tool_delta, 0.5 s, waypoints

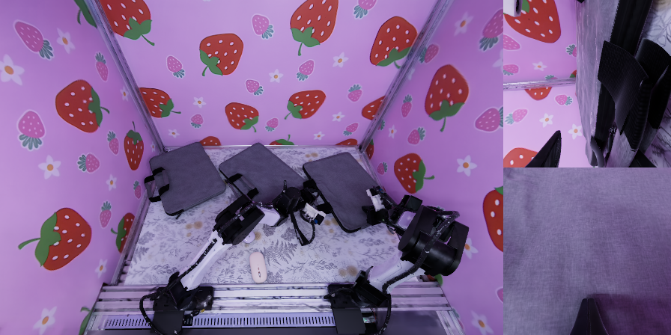R 490 833 454, -23 68 70, 95 2 31, 0. L 283 817 508, 86 22 47, -19 98 -11, 52. Camera 879, -1 77 64, 100 1 0

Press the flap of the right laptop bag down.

R517501495501504498500 L525490496503502500475
